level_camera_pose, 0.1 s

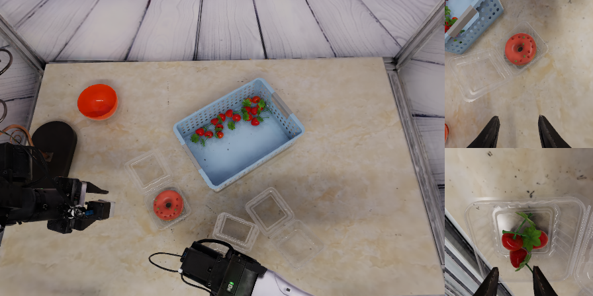R 23 714 -34, -4 100 -1, 40 3 91, 34. L -262 619 117, 52 84 18, -9 26 -96, 41. Camera 761, 0 93 37, 100 0 0
R506679242496600499540503591034 L435655279552584518491526404041

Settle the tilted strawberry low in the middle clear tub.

R505684242497600500540501592035
